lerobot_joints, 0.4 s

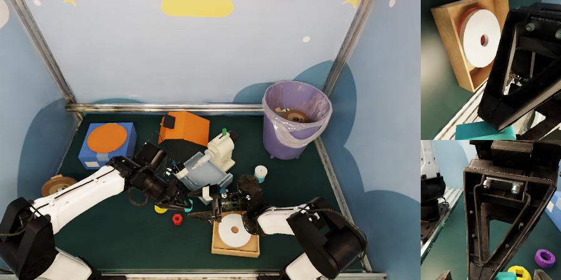R joints 33 88 25 57 -59 -12, 202 -1 170, -3 100 -6, 99 3 10, 60. L joints -33 88 65 -45 49 -27, 198 21 171, -22 -76 -61, -19 -58 79, 29. Camera -133 -43 882, 64 -2 -76, 0 -100 2
{"right_j1.pos": 33.3, "right_j2.pos": 88.3, "right_j3.pos": 24.5, "right_j4.pos": 56.5, "right_j5.pos": -58.9, "right_j6.pos": -11.9, "right_grip.pos": 64, "left_j1.pos": -32.9, "left_j2.pos": 87.9, "left_j3.pos": 65.0, "left_j4.pos": -45.4, "left_j5.pos": 49.5, "left_j6.pos": -27.0, "left_grip.pos": 31}

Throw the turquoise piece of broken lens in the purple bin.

{"right_j1.pos": 34.2, "right_j2.pos": 89.7, "right_j3.pos": 24.5, "right_j4.pos": 58.4, "right_j5.pos": -57.4, "right_j6.pos": -10.9, "right_grip.pos": 65, "left_j1.pos": -32.9, "left_j2.pos": 88.0, "left_j3.pos": 65.0, "left_j4.pos": -45.4, "left_j5.pos": 49.5, "left_j6.pos": -27.0, "left_grip.pos": 0}
